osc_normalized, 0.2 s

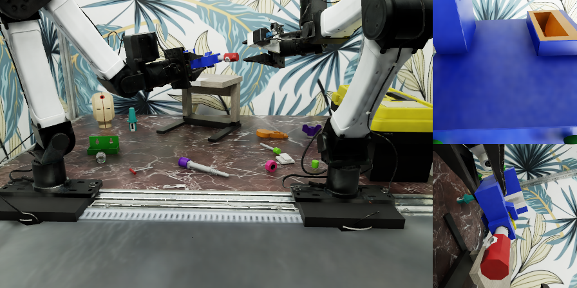R 284 -118 289, 40 90 -18, 32 5 95, 41. L 294 9 259, 77 -63 12, 1 19 98, 26. Camera -658 -73 354, 95 4 -32, 4 -100 0

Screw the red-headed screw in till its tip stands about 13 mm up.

[-0.002, 0.001, -0.004, 0.000, 0.000, 0.000, 0.12, 0.000, 0.000, 0.000, 0.000, 0.000, 0.000, 1.00]
